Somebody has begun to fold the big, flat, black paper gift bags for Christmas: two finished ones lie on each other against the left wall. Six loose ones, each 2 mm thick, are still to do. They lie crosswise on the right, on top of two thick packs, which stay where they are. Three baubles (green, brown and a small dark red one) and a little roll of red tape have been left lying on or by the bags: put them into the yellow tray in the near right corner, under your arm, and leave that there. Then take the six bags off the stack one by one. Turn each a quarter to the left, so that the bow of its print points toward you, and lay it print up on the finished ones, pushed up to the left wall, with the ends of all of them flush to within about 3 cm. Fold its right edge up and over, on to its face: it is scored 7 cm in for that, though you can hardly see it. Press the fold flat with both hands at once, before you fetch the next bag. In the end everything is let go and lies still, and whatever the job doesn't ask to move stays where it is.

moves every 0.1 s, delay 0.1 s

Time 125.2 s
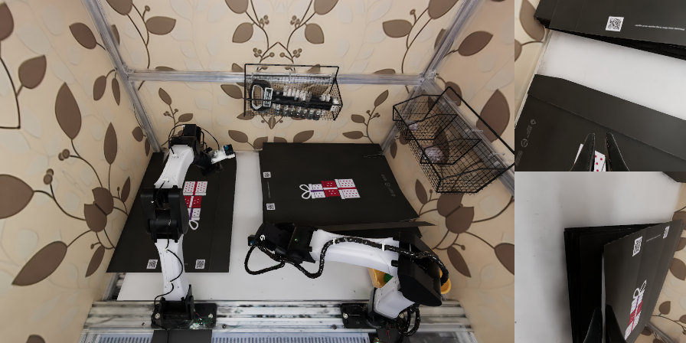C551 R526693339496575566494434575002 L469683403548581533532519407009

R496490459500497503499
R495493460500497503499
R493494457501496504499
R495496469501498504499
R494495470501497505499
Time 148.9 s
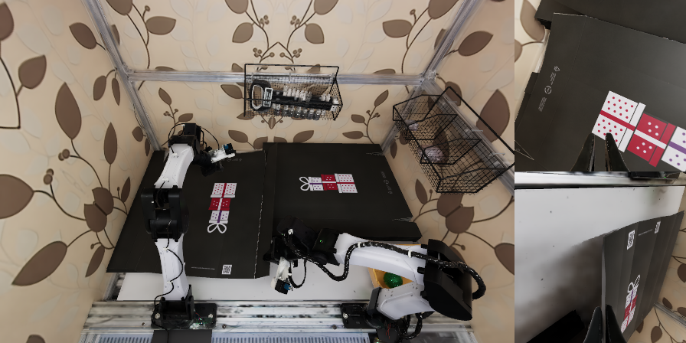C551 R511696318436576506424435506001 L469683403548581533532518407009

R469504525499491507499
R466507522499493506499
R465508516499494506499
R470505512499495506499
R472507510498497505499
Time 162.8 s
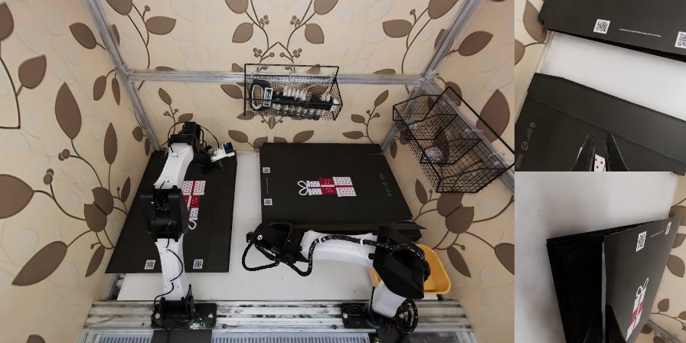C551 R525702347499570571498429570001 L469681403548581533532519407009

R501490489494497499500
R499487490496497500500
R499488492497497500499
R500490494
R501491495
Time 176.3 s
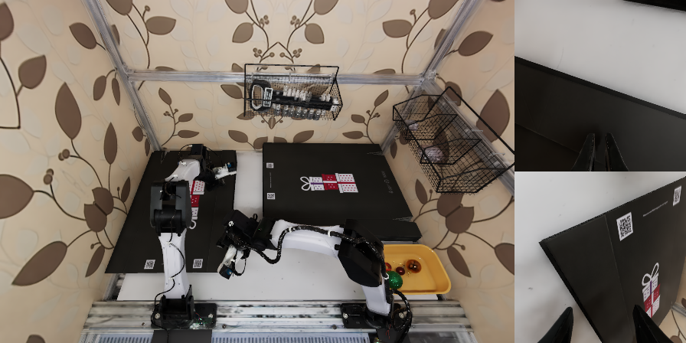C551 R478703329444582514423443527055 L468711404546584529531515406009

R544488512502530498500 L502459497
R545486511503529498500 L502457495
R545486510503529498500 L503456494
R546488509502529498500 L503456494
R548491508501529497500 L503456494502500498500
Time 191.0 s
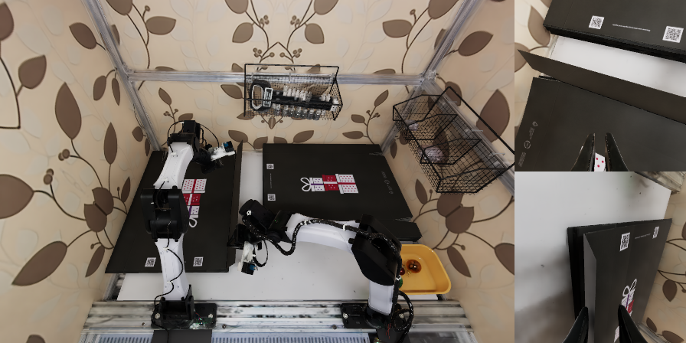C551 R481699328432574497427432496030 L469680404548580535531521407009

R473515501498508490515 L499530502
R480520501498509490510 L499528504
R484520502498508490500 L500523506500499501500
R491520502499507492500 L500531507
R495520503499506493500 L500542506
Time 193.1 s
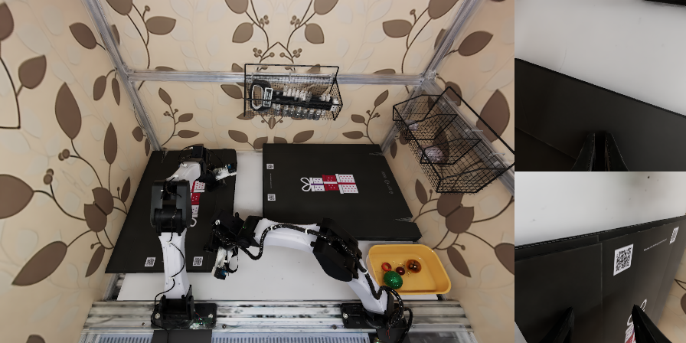C551 R464710328439580500420439501052 L468713406547582532532518407009

R536554491495504480500 L486540476487497508500
R537556490494504479500 L485542475487497509500
R538557490494504479500 L485542474486497509500
R538557489494504479500 L485542474486497509500
R538557489494504479500 L485542474486497509500
R538557489494504479500 L485542475487497509500
R538557489494504479500 L485542475487497509500
R538557489494504479500 L485542475487497509500
R538557490494504479500 L485542474486497509500
R538557490494504479500 L485542474486497509500
R538557489494504479500 L485542474486497509500
R527541492495503485500 L489530481490498506500
R517525494497501491500 L494517488494499503500
R511512496498501494500 L496508492495499502500
R505500499499500497500 L498499495497500501500
R507490502499503498500 L498489497
R508479506500506498500 L498479499499500501500
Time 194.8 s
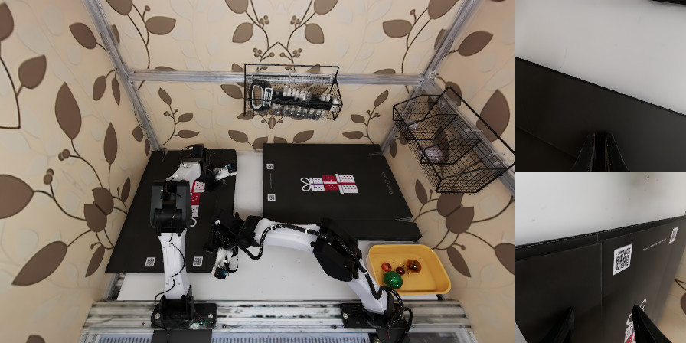C551 R464710328439580500420439501052 L468713406546583532532518407009

R520475507499513498500 L499479499
R531469509499520499500 L499485495
R542472509499526499500 L500487492
R546477510500529499500 L500484492
R544485512500531499505 L500477493
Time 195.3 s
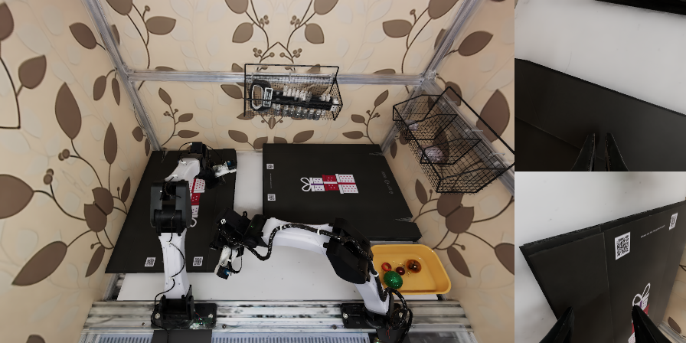C551 R471704328442581507420441513052 L468709406546584530532517407009

R544490513500532498505 L500471494501500500500
R544491513500532498500 L500464495
R544489512500532499500 L501459495502500499500
R544487510501531499500 L502456494
R544487509501531499500 L502456493
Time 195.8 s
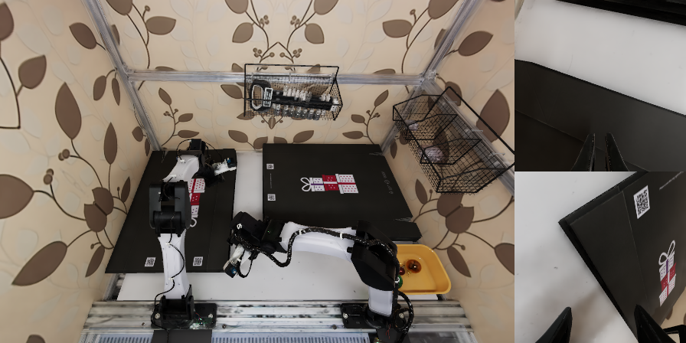C551 R487702331450583524427445539056 L468704405546584530532516406009

R545489508501531499500 L503456491502501499500
R548492507500530498500 L503456490
R550494507500530498505 L503457490
R549495508500530497505 L503458491502501498500
R549496509500531497500 L502462491
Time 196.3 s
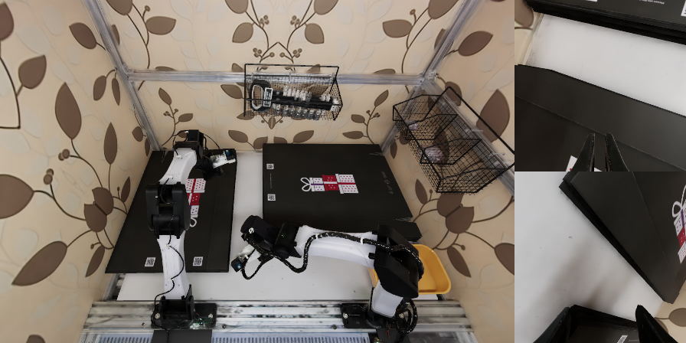C551 R500700333460584538442445561060 L468692405546583531532517407009

R548497511500531497500 L503465490
R549500513500531497500 L504467491
R549501515500531497500 L504469491502501497500
R548503519501531497500 L503474491502501497500
R548505521501531497500 L503477491501501497500
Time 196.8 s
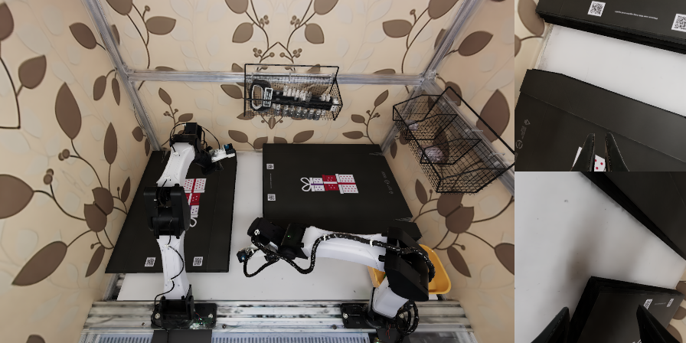C551 R511700336475585546463447576061 L468685405545583532532518407009

R538503516501524497500 L504478493502501497500
R535504514501521497505 L505478494502501497500
R532506513501519496505 L505482494502501497500
R531507514501519496500 L505483494502501497500
R529508513501517495500 L504483494502501497500
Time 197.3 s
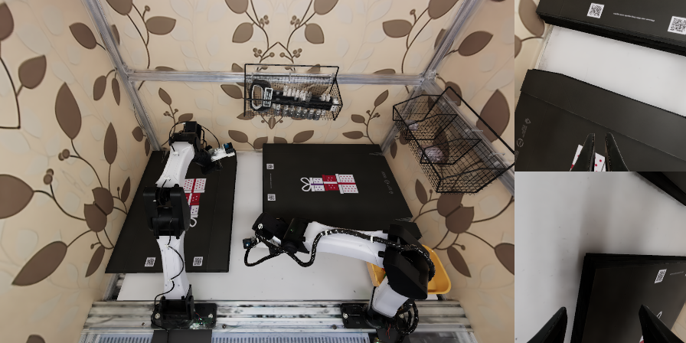C551 R520701341486585550482448584066 L468683404545583531532518407009

R526508511501515495500 L504483494502501497500
R524506510501513495500 L504485495502501498500
R522504510501512496500 L503488496
R521503510502511496500 L502495498
R520503511502511496500
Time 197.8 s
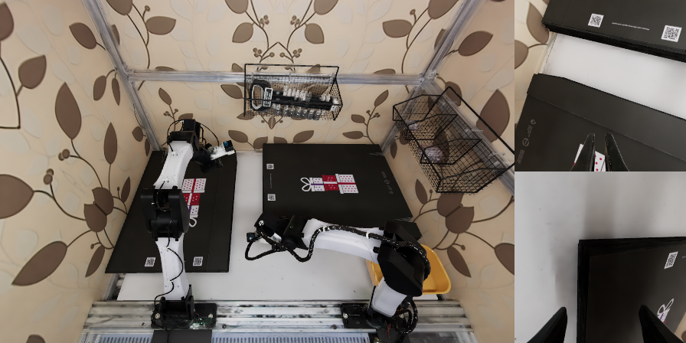C551 R524704344494586550492449586066 L469678403547582533531519407009

R519502510502510496500 L500504500
R517501508502508496500 L499503501
R514499506502507496500 L499503501
R513498505502505496500 L500503501
R512498505502505496500 L500503501
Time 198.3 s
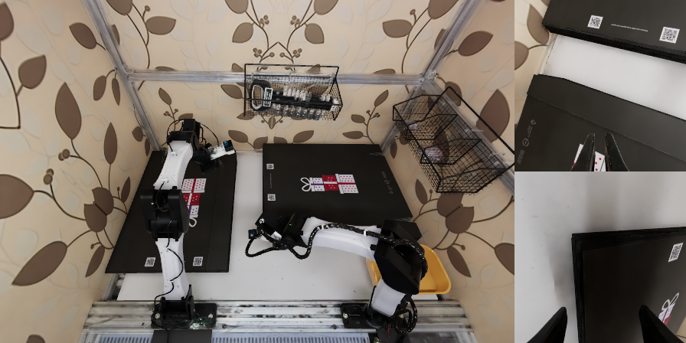C551 R526705346497586550496450586066 L469678403548582533531519407009

R513499504502505496500 L500503501
R511499504502504497500 L499503501
R508499503501503498500 L499503501
R504499501 L499503501
L500503501
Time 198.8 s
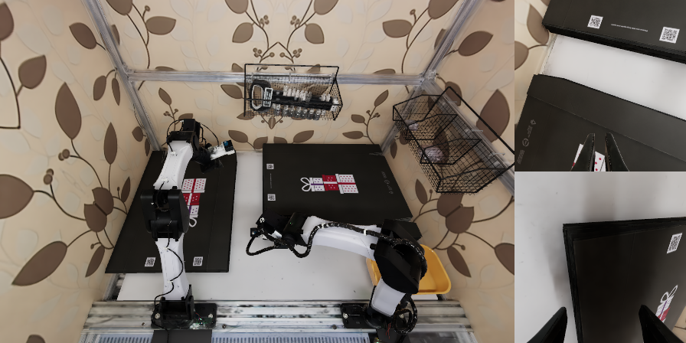C551 R529704347501585552498448585066 L469678403548582533531519407009

L500503501
L500503501
L499502501
L499503501
L499502501
L500502501
L500502501
L500502501
L500502501
L500502501
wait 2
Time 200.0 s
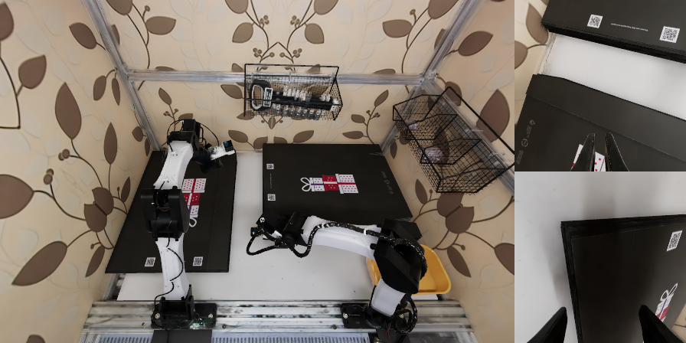C551 R529704347502585552499448585066 L469679403548582533531519407009

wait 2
R498509500496499501500
R495517500491498502500
R496525502490498502500
R497531504490499501500
R499531501493499500500
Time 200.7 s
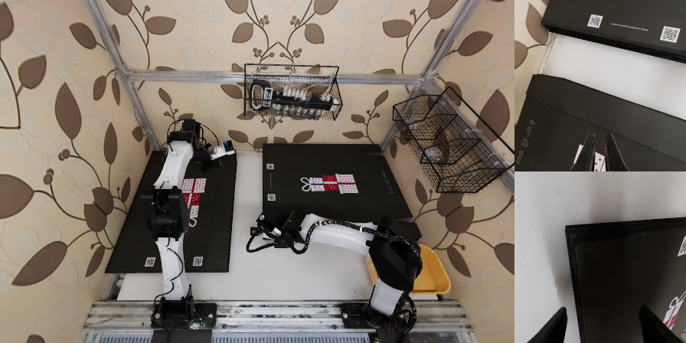C551 R529708348501588547500453588066 L469679403548582533531519407009

R499530499495499500500
R498522501500499501500
R499517504503500501500
R501512498509500500486
R502509491515499499486
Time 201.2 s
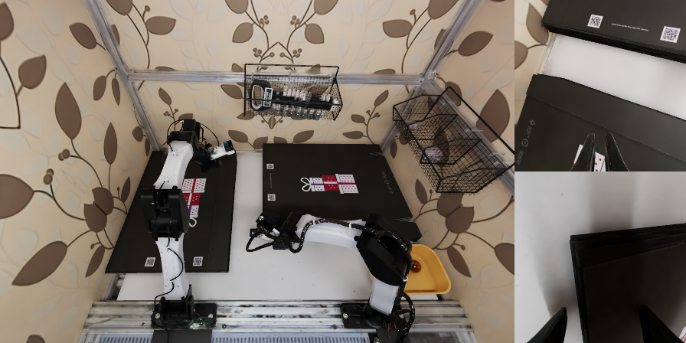C551 R528715349500589545501455589063 L469679403548582533531519407009

R506508482516498498479
R507509472514496497486
R507507472510495497477
R507506474507495497484
R507504482502496496480
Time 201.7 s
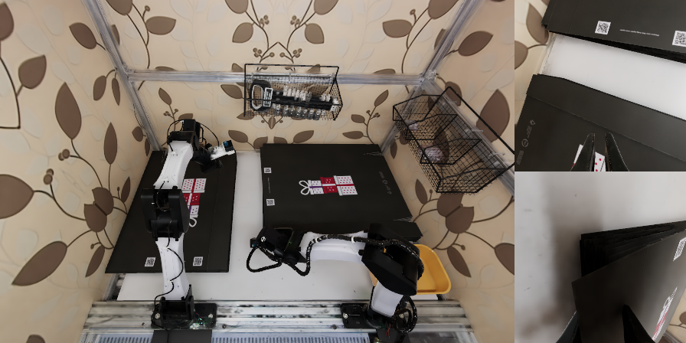C551 R528713344498576565497435576030 L469679403548582533531519407009

R509505488499498495487
R509499494497498496486
R510497497495498495491
R508492498494499496486
R507490499492498496490
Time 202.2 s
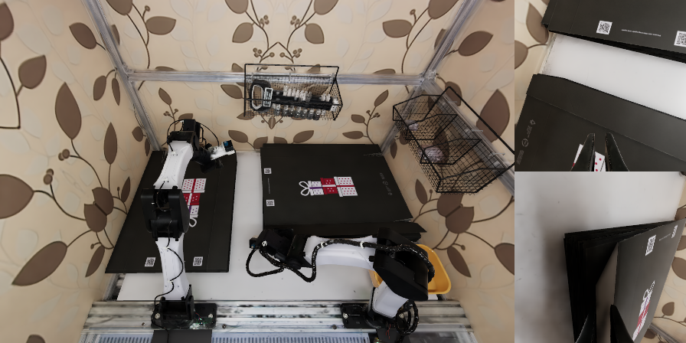C551 R527706345497570572497428570007 L469679403547582533531519407009

R507493495491498496500
R508495493492498496500
R505491493495498497500
R502488494497498498500
R503490496
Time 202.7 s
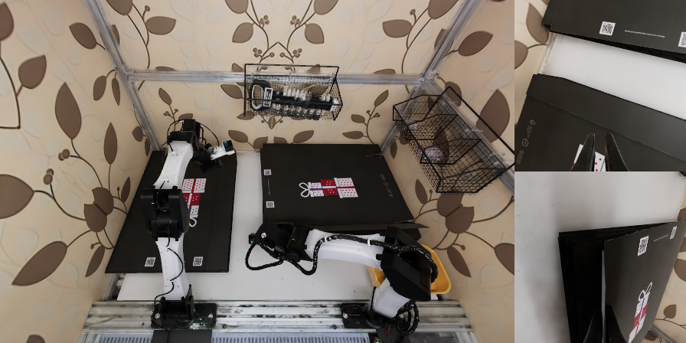C551 R526702345497575567496433574002 L469679403547582533531519407009

R503493497
R505496498
R504496498
R504496499
R504495499
R504496499
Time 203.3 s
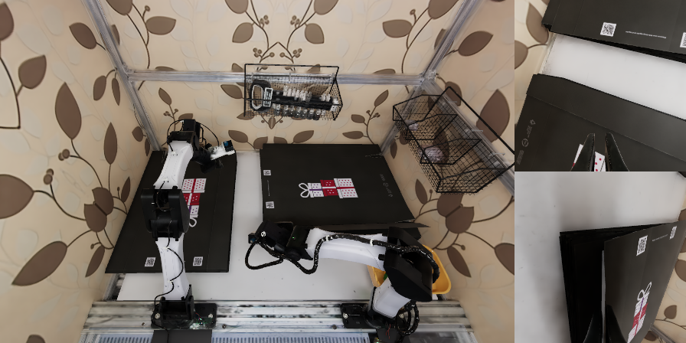C551 R526701345497575566496434575002 L469679403547582533531519407009

R503497499
R502499500
R502500501
hold
hold
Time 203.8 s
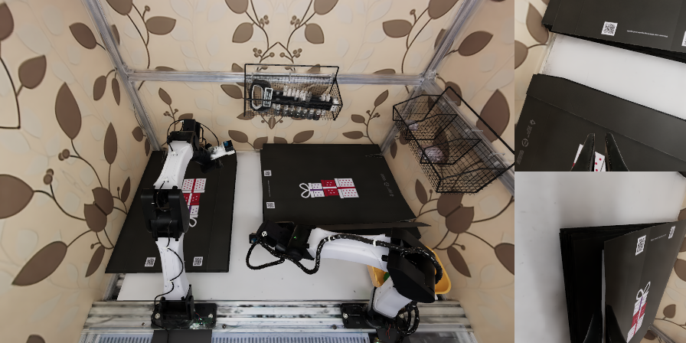C551 R527700344497576565495434575002 L469679403547582533531519407009

R504493493
R507486486500501499499
R505473472500500502499
R500465461501498505499
R495469455501497506499
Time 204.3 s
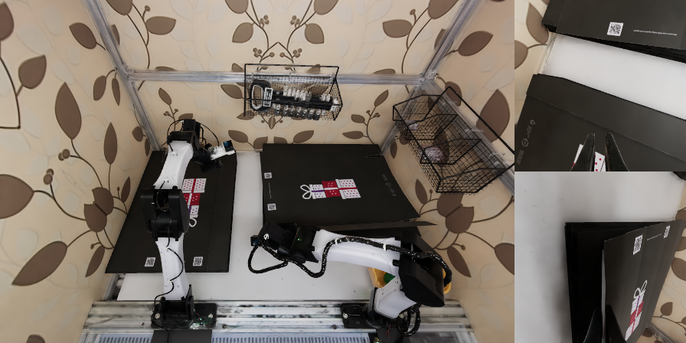C551 R528695339495576565494434575002 L469679403547582533531519407009

R493478455500496505499
R491487458500497505499
R493493472499499505499
R491492472500499506499
R489491469500497507499
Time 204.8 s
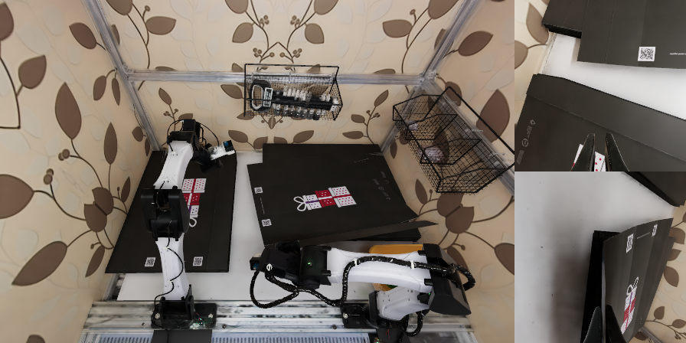C551 R526688322487575564486434574002 L469679403547582533531519407009

R486490460500495507499
R487491468499496507499
R488491469499495507499
R489491467499493507499
R487491458499489507499
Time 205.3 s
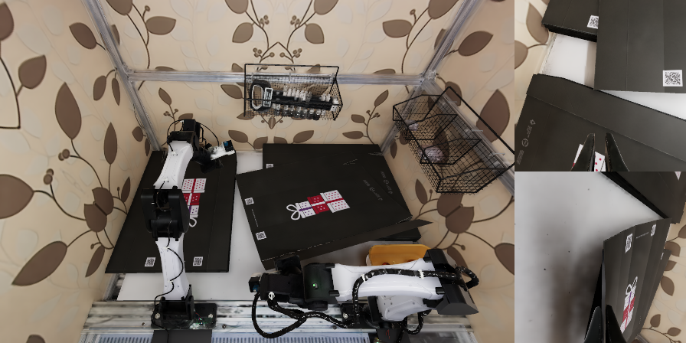C551 R523686309480575563478434572002 L469679403547582533531519407009

R488492466499491507499
R490495467498489506499
R491497465498485505499
R492499471498487504499
R492502472498483503499
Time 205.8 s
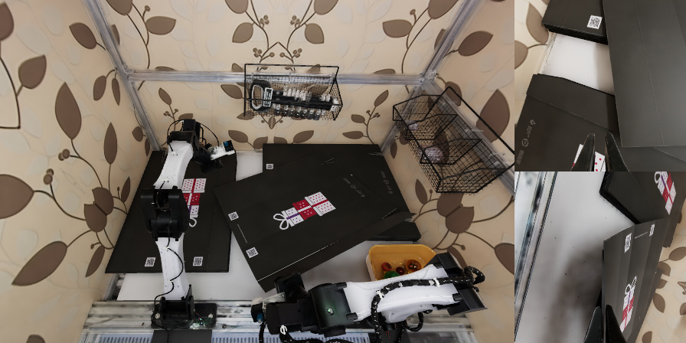C551 R521682295466574558467433567002 L469679403547582533531519407009

R490505475498481502499
R490507475498476501499
R487506474498473501499
R486506480498472502499
R485506484498472502499
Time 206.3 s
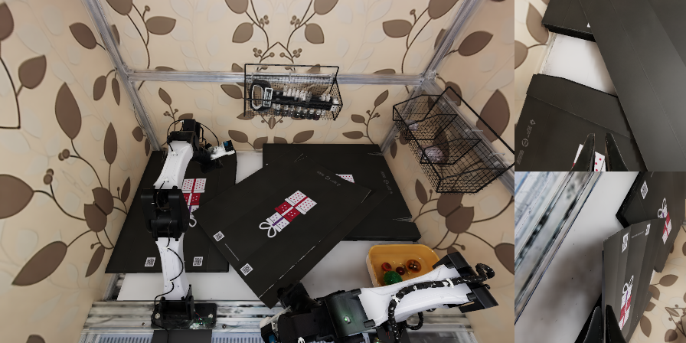C551 R522684289455575549450434555002 L469679403547582533531519407009

R486507492498471503499
R485506500498471503499
R484506506499470504499
R481503507499468505499
R478503509499466507499
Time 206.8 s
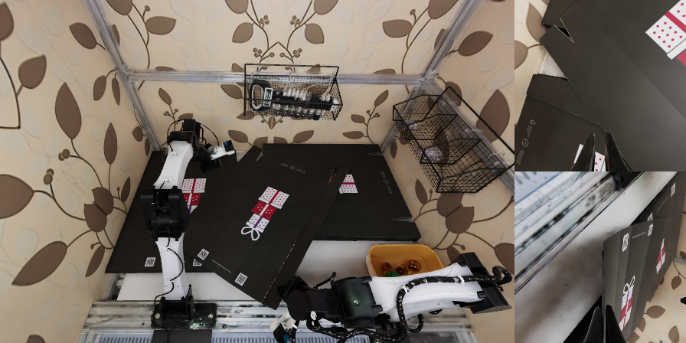C551 R522687292445576534434435538002 L469679403547582533531519407009

R476503512500465507499
R475505518500469507499
R474505521501472507499
R475507518500476506499
R473507520499479506499
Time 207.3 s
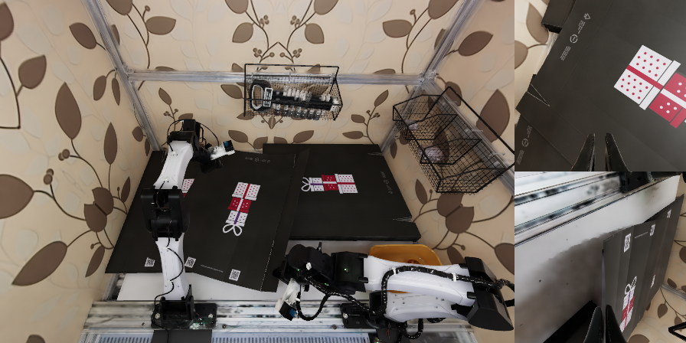C551 R518690304438576518426435519002 L469679403547582533531519407009

R470503523500480507499
R467500529500482509499
R470495522500485510499
R467496521500486510499
R465498523500486509499
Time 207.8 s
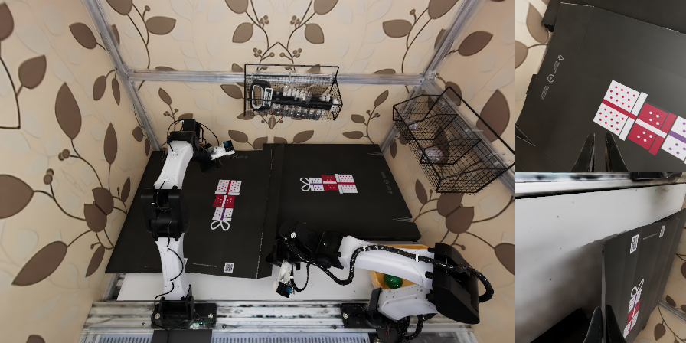C551 R513696316437577508423437508002 L469679403547582533531519407009

R463499525500487508499
R460501523500489508499
R459501517500491507499
R465500510500493507499
R467501508500494506499
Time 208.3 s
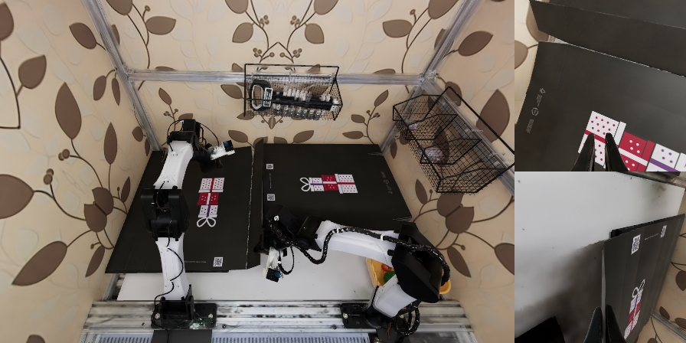C551 R502699325436577501423436501002 L469679403547582533531519407009

R469501506500495505499
R468502507500496505499
R473503504499496505499
R476503500499497504499
R477502499499497504499
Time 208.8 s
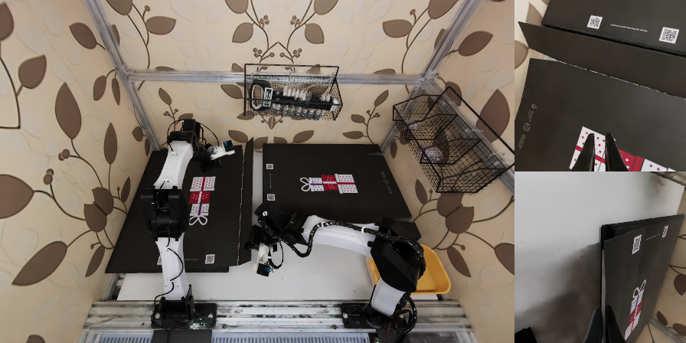C551 R495700328435576499424435499002 L469679403547582533531519407009

R477501498500497503499
R479502498499497503499
R480503499499498502499
R482504499
R484504498
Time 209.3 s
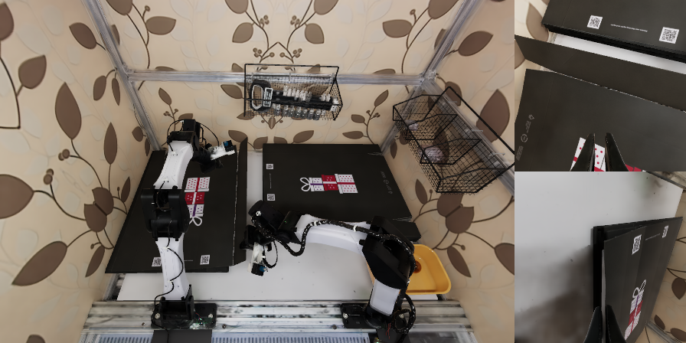C551 R491701328435576498424435497002 L469679403547582533531519407009

R486503498
R487503499499499503499
R488503499499499503499
R488503499499499503515
R488502499499499503515
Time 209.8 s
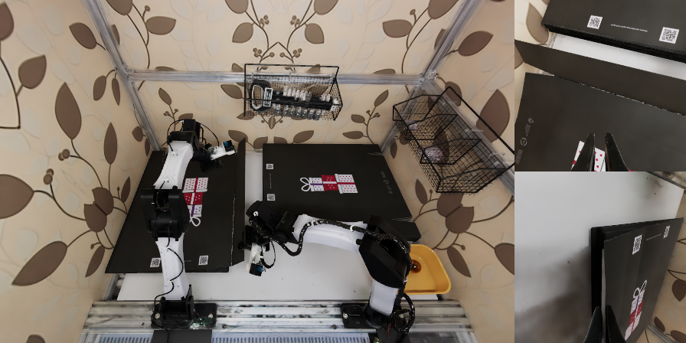C551 R490701328436577498423436497003 L469679403547582533531519407009

R489502499499499503512
R491503498498499503500
R495502498
R497500497
R498500497
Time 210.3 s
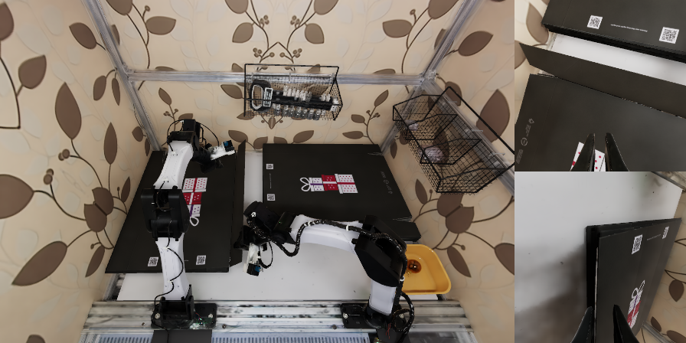C551 R487702329434575498425434495016 L469679403547582533531519407009

R499500497
R500501497
R501501498
R501501498
R501501499
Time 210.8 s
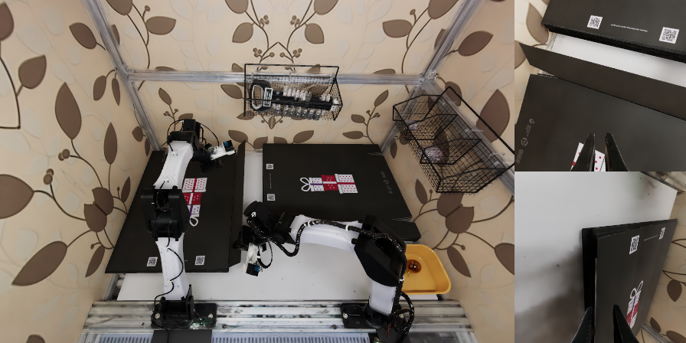C551 R486701328433574497426433496016 L469679403547582533531519407009

R501502499
R501501499
R502502499
R501502499
R501502499
R501501500
R502502500
R502501500
R502501500
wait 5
R497497500500501498500 L500503502
R492494499499502497500 L500505504502500500500
R478493500500504496520 L500511505
R465492502501505496520 L500518505
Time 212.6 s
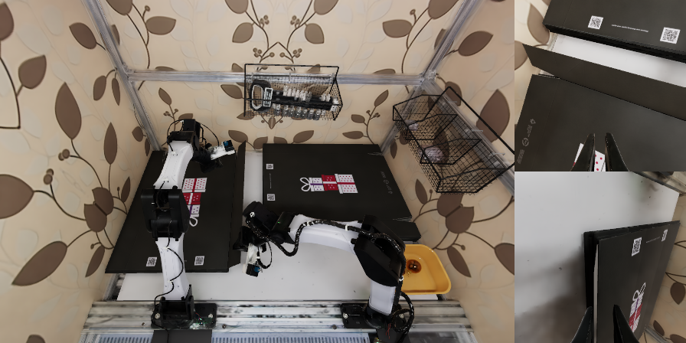C551 R486701327435576495424435497020 L469679404547581533531520407009

R461498504501506495525 L500520504
R464504505501507494515 L500519504500500500500
R471508505501507495510 L500516506501500500500
R475509505502507495500 L500515507502500500500
R481511505502506496500 L500528508
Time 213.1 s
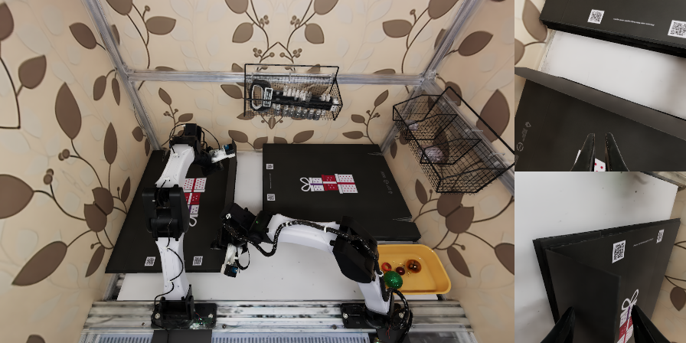C551 R471701327438579498421438500051 L469684405547581534531521407009

R484511505502505497500 L500541508
R490508505502504498500 L500538506
R493507505502503499500 L500541505
R493505505502503500500 L500540504
R493505504502502501500 L500540503501500500500
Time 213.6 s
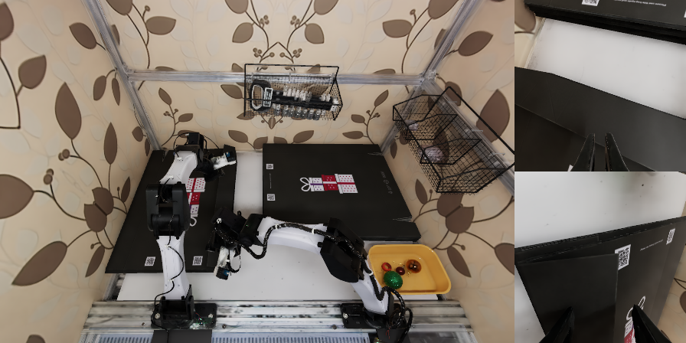C551 R467706327441581500419441502052 L469697406548581533531520407009

R493508504502502501500 L499543501500500500500
R493511504502502501500 L498544501499499500500
R501521502501502497500 L495540495496498503500
R508528500500503493500 L492534493495498504500
R513532498499503490500 L491527491494498505500
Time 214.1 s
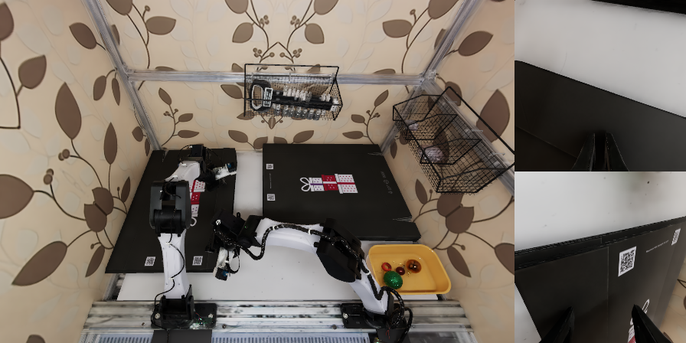C551 R466709327441581500419441502052 L469712405547582532531518407009

R513532498499503490500 L491525490494498505500
R517537497498502489500 L490528487492498506500
R519541496498502487500 L489531485491497506500
R521544495498502486500 L489533483490497507500
R523546495497503485500 L488535482490497507500
R525548494497503485500 L487537481489497508500
R526551493497502484500 L486539480488497508500
R528553493496502483500 L485540478488497509500
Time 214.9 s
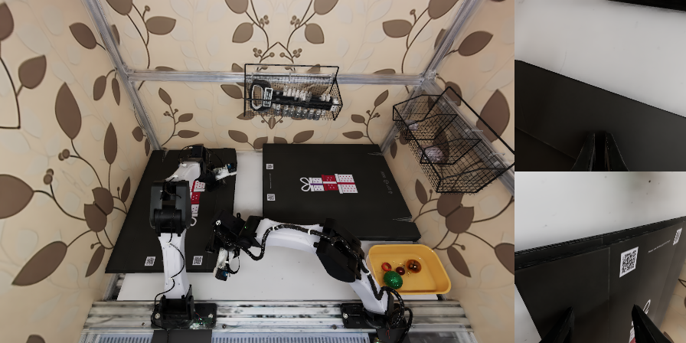C551 R466709327441581500419441503052 L468712405547582532532518407009

R529555492496503482500 L484542477487496509500
R530557492496503481500 L484543477487496509500
R530556492496503481500 L484543477486496509500
R530556491496502481500 L484543477486496509500
R530556491496502481500 L484543477486496509500
R530556491496502481500 L484542477487496509500
R530556492496502481500 L484542478487496509500
R530556492496502481500 L484543477486496509500
R530556491496502481500 L484543477486496509500
R530556491496502481500 L484542477486496509500
R522541493497502486500 L489530484490498506500
R513525495498501491500 L494518490494499503500
R509513497499500494500 L497508493495499502500
R506501499500500497500 L499499495497500501500
R506490502500503498500 L498489497498500501500
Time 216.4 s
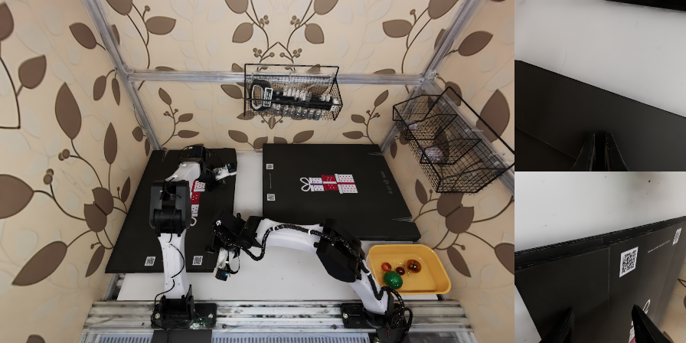C551 R466709327441581500419441502052 L468712405547582532532518407009

R507479506501506499500 L498479499
R518473508500513499500 L498478500
R528468510501519499500 L499481499
R536470511501524500500 L499485495
R538474513502527501500 L499484494
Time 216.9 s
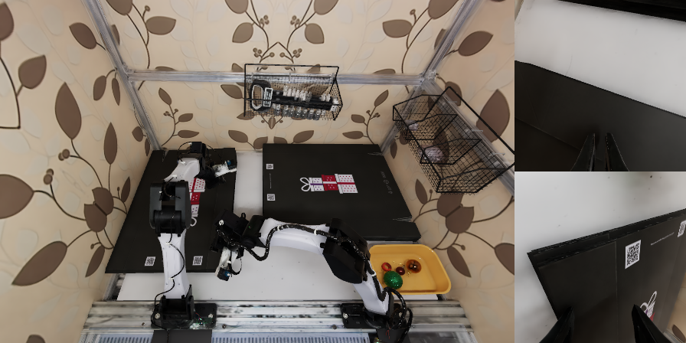C551 R472706327444583504418444511052 L468708405547583531532517407009

R537480514502529501505 L499478495
R535483516503530501505 L500472497
R533483517503530502500 L500465497
R534481517504530503500 L500459497
R534480516504530503500 L500453497503500500500
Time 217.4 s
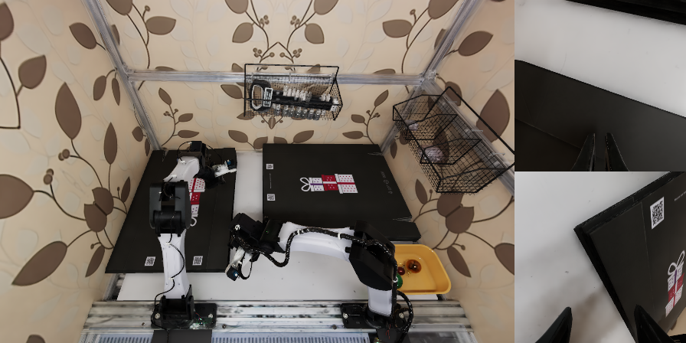C551 R488705328453586519422449537056 L468706404547584528532513406009

R534480515504530503500 L500451496503500500500
R533481515504529503500 L501451495503500499500
R536484513504529502500 L501453493
R537486513504529501505 L502455493503500499500
R538487513503529501505 L502456494503500499500
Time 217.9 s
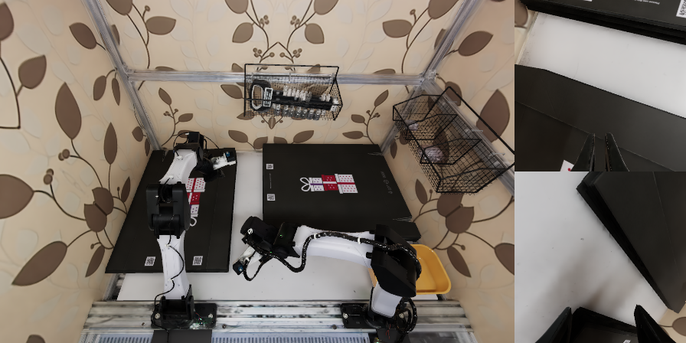C551 R501702331462586534438449559057 L468694404547583529532515406009

R536488514503529501500 L502458493503500499500
R537490516503529501500 L502460494503500499500
R536492518504529501500 L502463494503500499500
R536493520504529501500 L502466493
R536495524504529501500 L502469494
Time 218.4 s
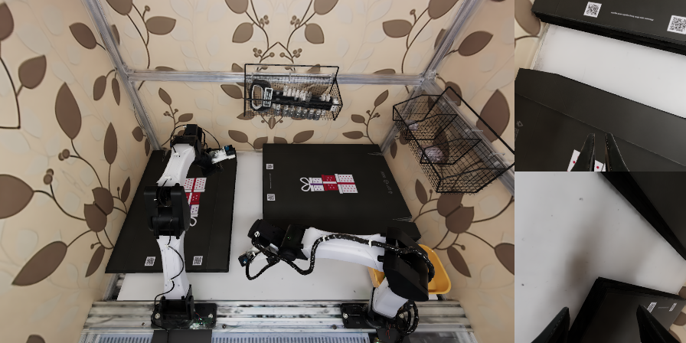C551 R512702334476587544457450575061 L468686404547583531532517407009

R534496526504529501500 L502472494503500499500
R526495520504521501500 L502475495503500499500
R522496519504519500505 L501479495
R520499517504517499505 L501479496
R520500518503517499500 L501480496503500499500
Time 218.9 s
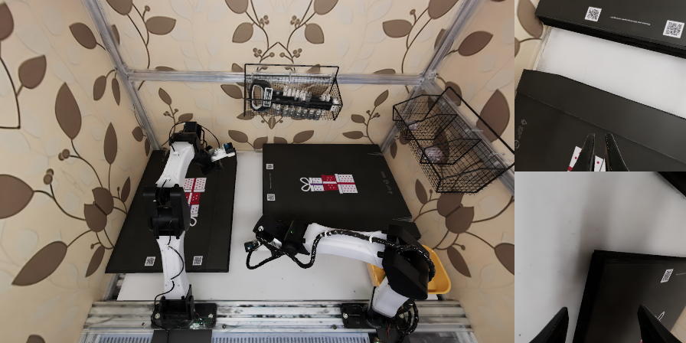C551 R521703340488586549478450584064 L468683404547583531532517407009

R517501518503515499500 L502481496503500499500
R515501516503513499500 L502481497503500499500
R512499515504511499500 L501482497503500499500
R510497515504510499500 L501485498503500499500
R510497515504510499500 L501492499
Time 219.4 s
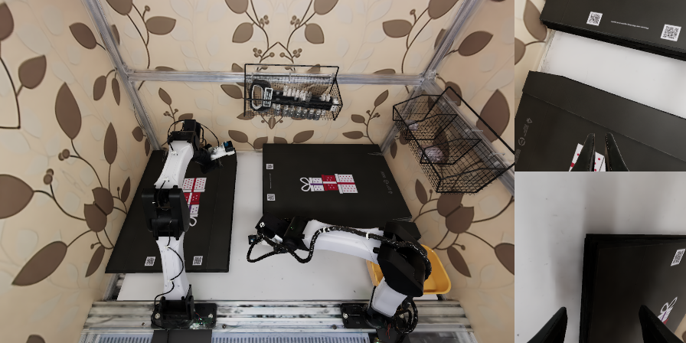C551 R526705343496587549490450586065 L468679403547582532532519407009

R509497516504510499500
R507495515504509499500 L501504500
R505494513504507499500 L501505500
R504492511505505500500 L501505500
R503492510505504500500 L501505500
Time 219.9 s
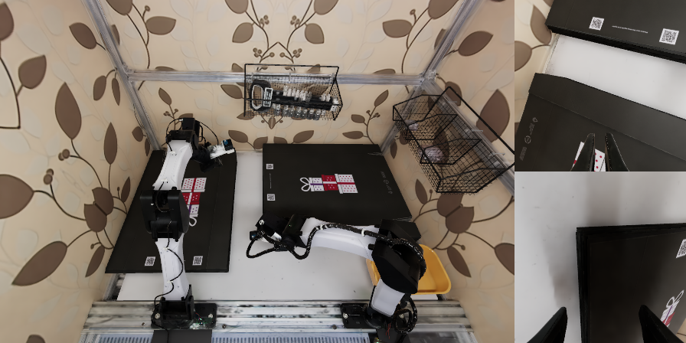C551 R528707345500587549496451587065 L468677403547582534532520407009

R503492510505503499500 L501505500
R503493509504503499500 L500505500
R503493509504503499500 L500505500
R502493508504502500500 L500505501
R501495506503502500500 L500504501
